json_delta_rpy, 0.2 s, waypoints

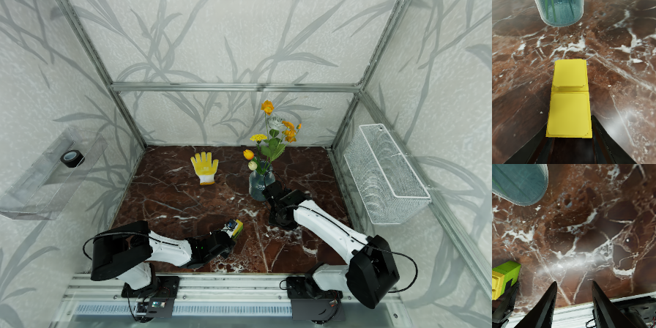R 213 -191 113, 21 -6 -98, -25 -97 0, 49. L 186 17 14, 58 -42 -70, -61 -79 -4, 47. Camera -120 -52 886, 64 0 -77, 1 -100 0

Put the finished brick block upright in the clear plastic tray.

{"right": {"position": {"x": 2.9, "y": -2.4, "z": 0.3}, "rotation": {"roll": -0.3, "pitch": -1.2, "yaw": 0.1}}, "left": {"position": {"x": 15.1, "y": -12.5, "z": 22.2}, "rotation": {"roll": -0.1, "pitch": 2.4, "yaw": 1.5}}}
